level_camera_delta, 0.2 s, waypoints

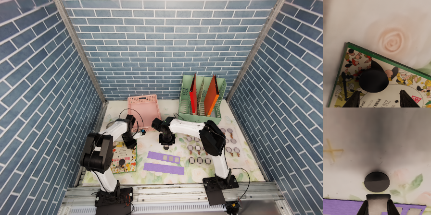R 43 839 406, 1 100 0, 100 -1 -6, 24. L -202 845 406, 0 100 -2, 53 -2 -85, 49. Camera 891, 1 75 66, 100 -1 0

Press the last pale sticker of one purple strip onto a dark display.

R500500500500500500495 L498496504501501500501
